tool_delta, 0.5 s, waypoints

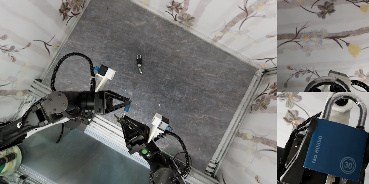R -40 498 -67, -61 -17 78, 17 92 34, 17. L -34 489 -8, 100 -2 -4, -2 -99 -12, 37. Camera 920, 1 100 5, 100 -1 0

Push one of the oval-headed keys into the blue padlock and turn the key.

R505501503500501500483 L497499500500497500488
